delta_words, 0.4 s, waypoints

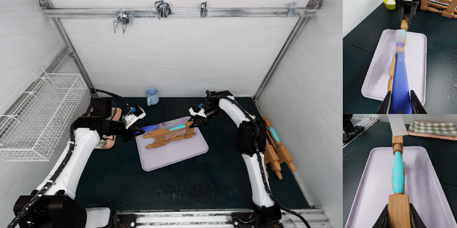R 104 669 486, -84 48 -26, -30 0 95, 26. L -134 559 378, 67 64 37, 48 0 -87, 26. Camera 795, 0 77 64, 100 0 0

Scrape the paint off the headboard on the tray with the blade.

R down 3 tipaway 0 close 7 L left 13 up 7 away 1 tipnear 5 cw 2 tipleft 9 close 6
